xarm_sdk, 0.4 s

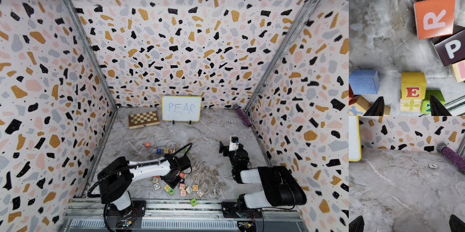R 356 -296 99, 97 -2 -25, 0 -100 8, 94. L 127 76 42, -1 2 -100, -63 -78 -1, 50. Camera -106 64 883, 66 -1 -75, 1 -100 2
right.set_servo_cartesian([356.5, -295.8, 98.6, 162.2, -74.5, 17.1])
right.set_gripper_position(850)
left.set_servo_cartesian([127.5, 75.8, 41.6, -179.7, 1.3, -39.1])
left.set_gripper_position(451)

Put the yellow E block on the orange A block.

right.set_servo_cartesian([356.5, -295.8, 98.9, 162.2, -74.6, 17.0])
left.set_servo_cartesian([126.2, 71.7, 40.7, -179.9, 0.7, -39.5])
left.set_gripper_position(454)
